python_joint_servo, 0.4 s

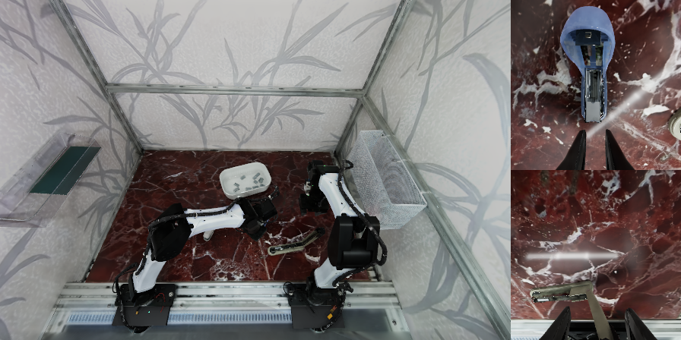R joints 0 93 75 -75 0 0, 272 -305 132, -5 0 -100, -1 -100 0, 50. L joints -61 123 93 -48 -7 -18, 233 -84 40, 19 -11 -98, -68 -73 -5, 19. Camera -130 -64 901, 63 -2 -78, -1 -100 3
right.servo_j([-0.007, 1.624, 1.312, -1.316, 0.002, 0.000])
right.gripper.move(0.050)
left.servo_j([-1.063, 2.147, 1.618, -0.845, -0.121, -0.306])
left.gripper.move(0.019)

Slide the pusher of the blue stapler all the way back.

right.servo_j([-0.007, 1.610, 1.314, -1.297, 0.002, 0.000])
left.servo_j([-1.059, 2.147, 1.635, -0.781, -0.103, -0.297])
left.gripper.move(0.018)
